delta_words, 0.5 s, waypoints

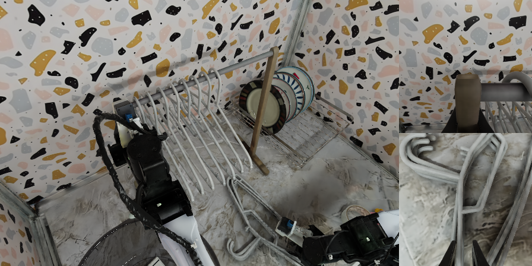R 278 809 240, -41 87 25, 51 -1 86, 19. L -172 454 409, -50 1 86, 86 1 50, 17. Camera 870, 1 77 64, 100 -1 0

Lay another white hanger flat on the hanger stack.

R left 33 up 118 away 72 tipnear 20 cw 3 tipleft 27 open 1 L right 0 tipaway 0 close 17
